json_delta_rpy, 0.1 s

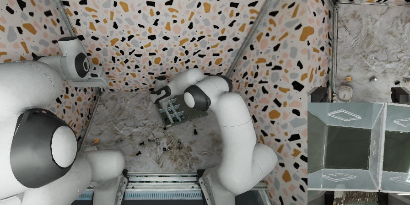R 589 4 33, 0 0 -100, -91 -41 0, 47. L 390 406 383, -1 0 -100, 3 -100 0, 78. Camera -131 68 894, 65 -1 -76, 0 -100 1

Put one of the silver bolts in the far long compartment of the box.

{"right": {"position": {"x": -0.2, "y": -0.3, "z": 0.2}, "grip": 0.46}}
